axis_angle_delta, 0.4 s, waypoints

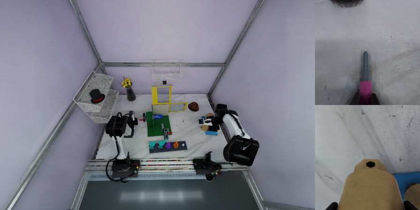R 256 -347 129, 17 13 -98, 98 -8 16, 65. L 420 306 14, 90 3 -43, 3 -100 -2, 12. Camera -126 80 892, 62 -2 -78, -2 -100 1

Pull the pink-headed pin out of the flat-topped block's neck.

right position: 1.2 -5.3 0.4; rotation: -0.60 0.41 -0.69 14.4; gripper: 5.2
left position: -0.1 -0.9 -0.2; rotation: -0.26 -0.37 -0.89 2.9; gripper: 3.4
